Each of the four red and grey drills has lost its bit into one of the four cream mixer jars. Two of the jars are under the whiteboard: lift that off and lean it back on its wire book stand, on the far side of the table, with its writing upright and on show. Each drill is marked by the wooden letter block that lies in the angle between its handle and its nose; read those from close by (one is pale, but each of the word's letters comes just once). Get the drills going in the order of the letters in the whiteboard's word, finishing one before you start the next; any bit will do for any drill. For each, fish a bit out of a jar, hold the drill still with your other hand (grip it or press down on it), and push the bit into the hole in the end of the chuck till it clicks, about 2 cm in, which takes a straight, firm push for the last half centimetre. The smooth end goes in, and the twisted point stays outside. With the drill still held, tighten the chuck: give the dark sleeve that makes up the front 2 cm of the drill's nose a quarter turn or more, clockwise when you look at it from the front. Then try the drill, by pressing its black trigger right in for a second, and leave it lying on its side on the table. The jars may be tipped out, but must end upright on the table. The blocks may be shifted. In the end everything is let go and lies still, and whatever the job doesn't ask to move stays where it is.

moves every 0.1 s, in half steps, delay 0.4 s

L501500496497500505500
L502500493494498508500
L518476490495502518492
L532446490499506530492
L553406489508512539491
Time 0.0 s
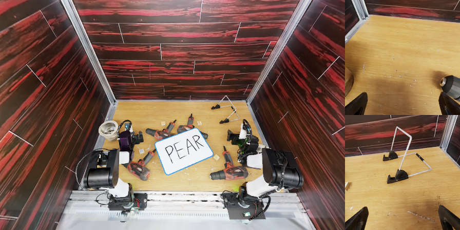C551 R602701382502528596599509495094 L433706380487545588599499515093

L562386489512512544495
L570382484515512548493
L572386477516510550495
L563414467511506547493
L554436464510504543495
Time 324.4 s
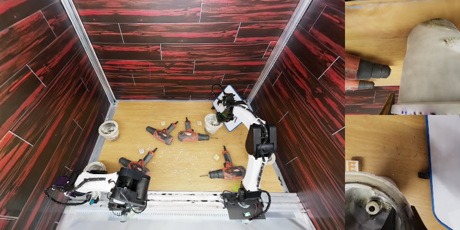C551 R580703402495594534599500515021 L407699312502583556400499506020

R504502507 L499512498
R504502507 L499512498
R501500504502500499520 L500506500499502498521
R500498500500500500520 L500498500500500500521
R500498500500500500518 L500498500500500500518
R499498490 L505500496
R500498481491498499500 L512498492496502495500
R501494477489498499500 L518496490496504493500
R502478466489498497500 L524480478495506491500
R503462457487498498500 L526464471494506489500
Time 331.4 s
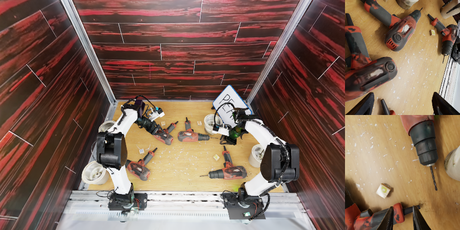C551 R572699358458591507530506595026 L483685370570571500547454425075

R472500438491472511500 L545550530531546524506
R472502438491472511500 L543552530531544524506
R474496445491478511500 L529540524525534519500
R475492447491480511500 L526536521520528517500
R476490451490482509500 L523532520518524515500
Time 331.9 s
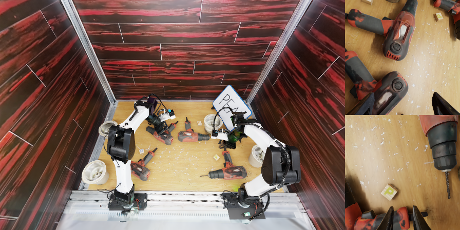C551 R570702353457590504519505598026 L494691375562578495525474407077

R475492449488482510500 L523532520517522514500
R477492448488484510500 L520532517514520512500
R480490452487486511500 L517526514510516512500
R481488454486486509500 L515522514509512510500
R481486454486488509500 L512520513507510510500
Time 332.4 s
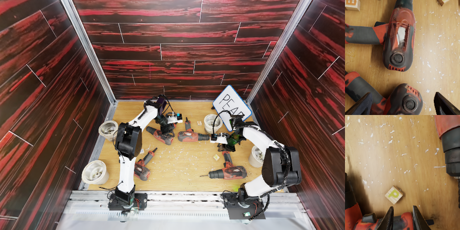C551 R569705350455589501511504599026 L501697378555583493507487401081

R480488452486488509500 L513522508505510509500
R482490451486488509500 L515522508505510509500
R482488451486488509500 L516524505505510509500
R481486454486488509500 L512520505505508509500
R482484455486490509500 L507516508504504507500
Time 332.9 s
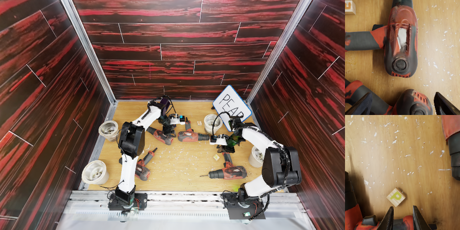C551 R568706348455589500508504600026 L504700379553585493500493400081

R482482457486490509500 L503512510502502508500
R484482457486492509500 L502512508502502508500
R484482457486492509500 L502512506502502508500
R484482457486492509500 L499512504501502508500
R487484458485492507500 L501510504500502506500
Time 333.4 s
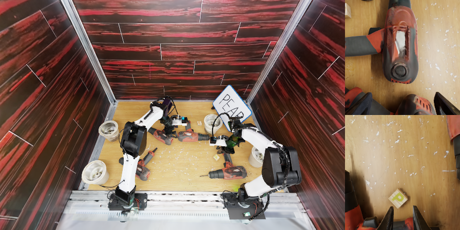C551 R568707347455589499506505600026 L506702379552585493496494400081

R492490461484494503500 L501508502
R499494469485496500500 L499504498
R501496477489500499500 L499500496
R502498487493500498500 L499500496
R503498495
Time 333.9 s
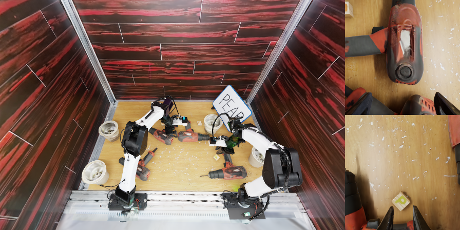C551 R566706345452588497503505600026 L506703381550586494495496400081

hold
hold
R502498506
R500500506
R500500506
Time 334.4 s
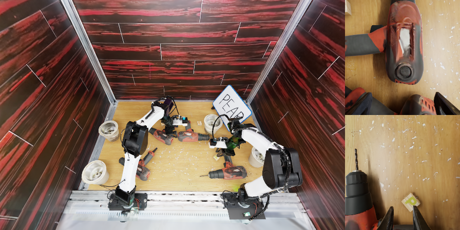C551 R565705341451587491502511599026 L506704380549587494495495400081

R501500504
R501500504
R501502504
R503502503
hold
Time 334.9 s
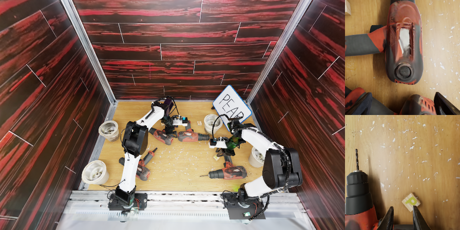C551 R565705342452587491502511599026 L506704380549587493495495400081

L504500501
L507502502501498497500
L520508502
L530516501
L535530499501500497500
L538542501
L528554502
L517556501
L508552499
L505536503
L504530501
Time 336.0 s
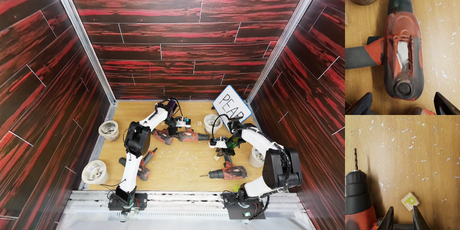C551 R565705342452587492502510599026 L512706379550587494492497400081

L504528501
L503532495
L503534495496496501500
L501530496
L501530496494496502500
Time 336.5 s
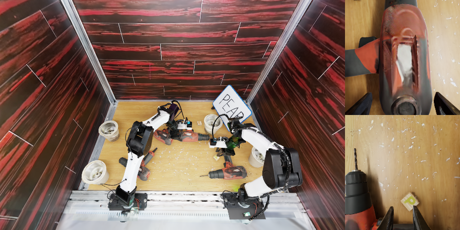C551 R565705342452587492502510599026 L514713379550586494492497400081

L502530493495496504500
L500526494495496504500
L500520494
L497516497
L495514497
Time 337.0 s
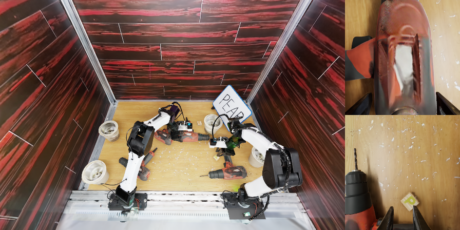C551 R565705342452587492502510599026 L515716379550586493492497400081

L495514497496496501460
L495516497496496501460
L496514499499496503460
L497514499499496503460
L496514499499496503460
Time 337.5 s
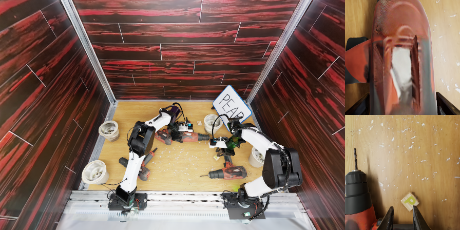C551 R565705342452587492502511599026 L516717378550586492492496400081

L496514499
L496514499
L496514499
L496514499
L496514499
L496514499
L496514499
L496514499
L496514499
L496514499
L496514499
L496514499
L496514499
L494514495
L493516492495496504490
L488520476491496505490
L483524461486496509490
L481528439480498510490
L477530421475500512490
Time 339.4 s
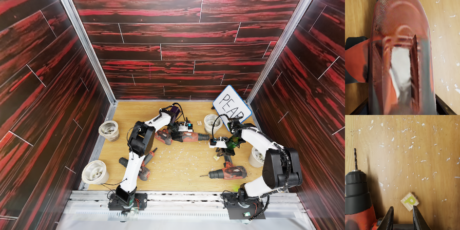C551 R565705342452587492502511599026 L516717378550586492492496400069

L473532404469502516490
L470534386464506518490
L466536374461508521490
L465538362457508522490
L462540355455506523490
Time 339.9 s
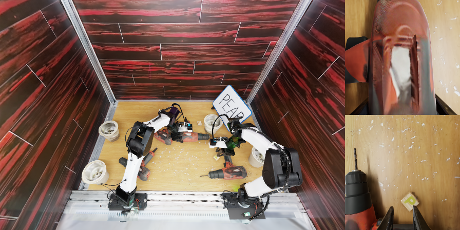C551 R565705342452587492502511599026 L516717377552585495496496400069

L462540348453504523490
L463540363453504523490
L500500500500500500490
L500500500
hold
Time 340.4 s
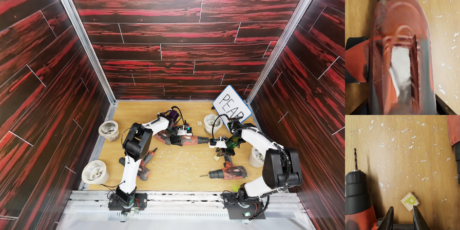C551 R565705342452587492502511599026 L514717370552585494496496400069

hold
hold
L499500498500500500490
L500500500
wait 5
R500500500500500500514 L501498497
R500500500500500500514 L503498495497500499490
R501500504500498500508 L506492486496502495490
R504500507 L512488477496504493490
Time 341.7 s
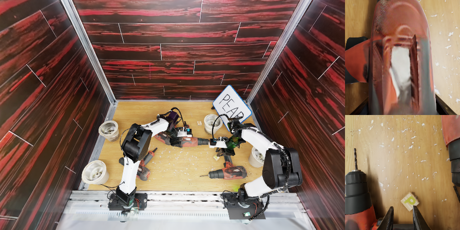C551 R565705342452587492502511599026 L514717368552585494496496400069

R506500511502498499500 L515482468493504492490
R507500510503496497500 L518478457490506488490
R510500512503496497500 L516478445488506489490
R511500513503496497500 L517476436486508490490
R513502515503494495500 L514478426484510490490
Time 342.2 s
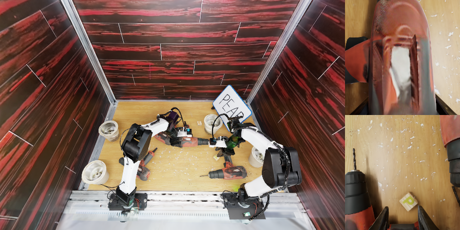C551 R565705343452587492502510599039 L514717368552585494496496400069

R516502516502492493500 L511482423483510493490
R519502521504492492500 L506482418483508493490
R522502524504492492500 L502484415484506495490
R524502528504490492500 L497486413484504495490
R524502530503490491500 L494486414482504497490
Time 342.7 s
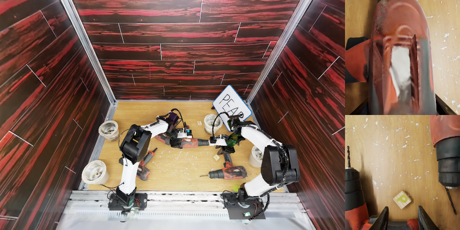C551 R566705346453588493500508600039 L514717366553585495496496400069

R524504528503490491500 L488488418483502499490
R525504526503490491500 L485488419483502499490
R525504526503490491500 L480490418483500499490
R525504526503490491500 L476490419484500501490
R523504526503490491500 L473492422484500501490
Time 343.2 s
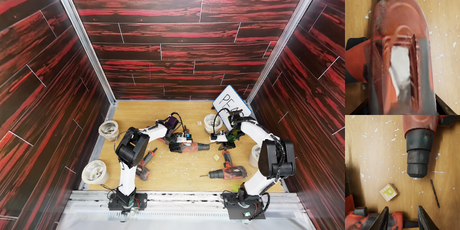C551 R569705354456590495496504600039 L513717358553585494495496400069

R523504526501490491500 L472492425484500501490
R523508526501490491500 L470494426484500501490
R522510524502492493500 L467494424484498501490
R519512519500492494500 L466494427485498500490
R516514516500494494500 L465494429486498502490
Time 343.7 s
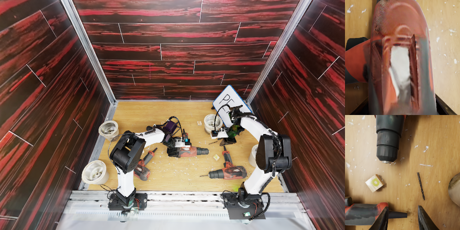C551 R573705362460592497491499600040 L510717350553585494495496400069

R511510509500494494500 L473492441486500502490
R509508501 L475492449488500502490
R508506499 L476492451487500500490
R506506500 L477492453487500500490
R506506498 L480492458487500500490
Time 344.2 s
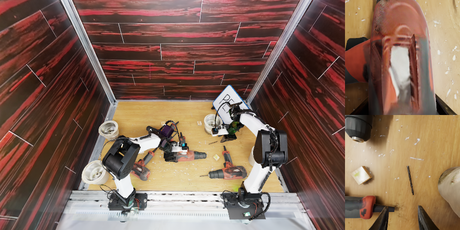C551 R575706367463593497487498599040 L506717343553585495496496400069

R506504498 L487490464487500500490
R506504498 L489492472492500501490
R506504498 L489494478494498500490
R504504499 L489494485496498501490
R504504499 L489496491498498501490
